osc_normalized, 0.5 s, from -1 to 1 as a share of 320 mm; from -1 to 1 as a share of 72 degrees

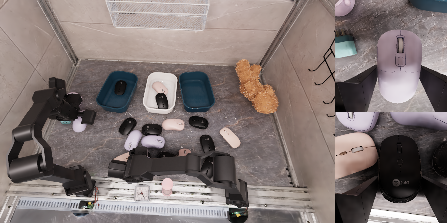R 96 74 22, 37 5 -93, 13 -99 0, 57. L 272 376 89, 19 -3 -98, -10 -99 1, 54. Camera -111 -24 821, 52 1 -85, 4 -100 2

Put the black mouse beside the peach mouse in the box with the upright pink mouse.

[0.000, -0.001, 0.078, -0.004, 0.000, 0.003, 0.07, 0.000, 0.000, 0.000, 0.000, 0.000, 0.000, 0.07]
